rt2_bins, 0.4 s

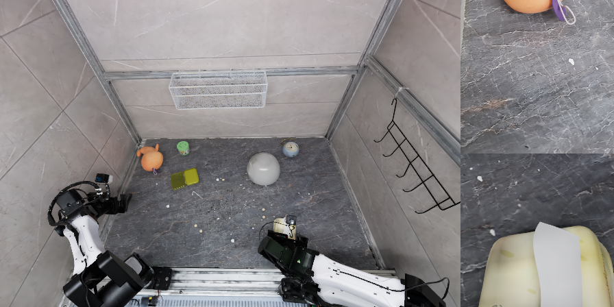R 176 -223 74, 76 -11 -64, -14 -99 1, 94. L 247 446 177, 78 0 -63, 0 -100 1, 94. Camera -99 -57 876, 64 8 -76, 8 -100 -4

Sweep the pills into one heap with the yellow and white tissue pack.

0 128 129 112 128 128 128 0 128 128 128 128 128 128 0
